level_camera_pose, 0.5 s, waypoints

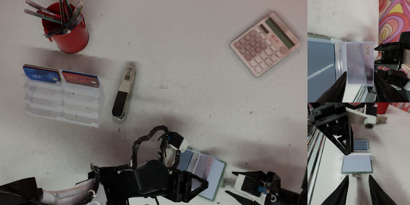R 179 763 -12, -77 55 32, 39 1 92, 44. L 89 772 -7, 85 53 2, 52 -83 -19, 55. Camera 817, -1 97 24, 100 1 0
R545691247423555532539501592044 L522693248585553502552417481055

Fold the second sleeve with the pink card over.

R545691247423555532539501592045 L521693249593537499537408486053
